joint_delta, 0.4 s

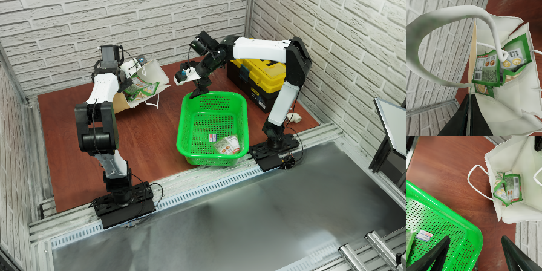R joints 41 79 70 -43 -12 -64, 259 -39 217, 31 55 -77, 87 16 46, 85. L joints -18 72 62 -26 2 60, 366 176 257, 76 -28 -58, -65 -31 -70, 2. Camera -738 326 1025, 64 -28 -71, -40 -92 0

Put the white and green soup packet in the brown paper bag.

R529488514331555593501 L500500500500500500498
